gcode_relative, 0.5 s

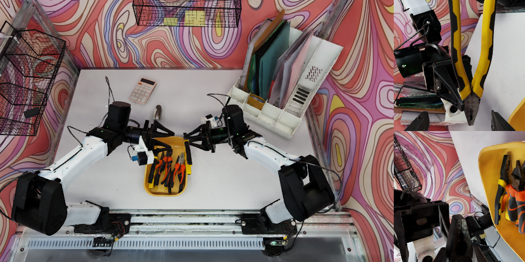R 261 -11 172, -1 96 -27, -37 -25 -90, 25. L 237 53 210, -8 -97 -21, -36 22 -91, 59. Camera -110 -45 933, 47 0 -88, 0 -100 0

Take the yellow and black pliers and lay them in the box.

T1 G91 G1 X0.3 Y0.1 Z0.6 A0.0 B0.2 C-0.2 S0.0
T2 G91 G1 X-0.1 Y-0.2 Z0.6 A-0.2 B0.1 C0.3 S59.8
